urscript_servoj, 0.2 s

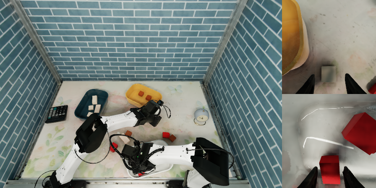R joints 70 87 46 -42 2 55, 92 -62 37, 7 10 -99, 26 -96 -8, 44. L joints -52 136 104 -18 -6 -7, 383 -161 57, 48 -45 -75, -68 -73 1, 52. Camera -133 -62 901, 64 -1 -77, 0 -100 1
servoj([1.2232, 1.5184, 0.8067, -0.7341, 0.0369, 0.9683]) # right
rq_move(136) # right
servoj([-0.9079, 2.3657, 1.8105, -0.3080, -0.1001, -0.1291]) # left
rq_move(113) # left

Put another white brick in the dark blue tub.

rq_move(134) # right
servoj([-0.9043, 2.4391, 1.8097, -0.2807, -0.0968, -0.1271]) # left
rq_move(111) # left
